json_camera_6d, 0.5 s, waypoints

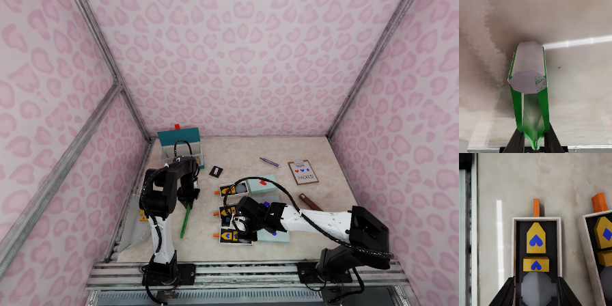R 35 325 790, -49 54 68, 4 -77 64, 41. L -196 259 923, -4 89 45, 99 9 -8, 19. Camera 893, 0 -64 -77
{"right": {"position": [0.035, 0.325, 0.790], "rotation": [-0.871, -0.339, -0.355, 0.039, -0.769, 0.639], "gripper": 0.041}, "left": {"position": [-0.196, 0.259, 0.923], "rotation": [0.114, -0.444, 0.889, 0.993, 0.089, -0.083], "gripper": 0.019}}

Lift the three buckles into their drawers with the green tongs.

{"right": {"position": [0.035, 0.324, 0.790], "rotation": [-0.871, -0.338, -0.357, 0.038, -0.770, 0.637], "gripper": 0.040}, "left": {"position": [-0.197, 0.221, 0.877], "rotation": [0.118, -0.520, 0.846, 0.992, 0.090, -0.083], "gripper": 0.008}}
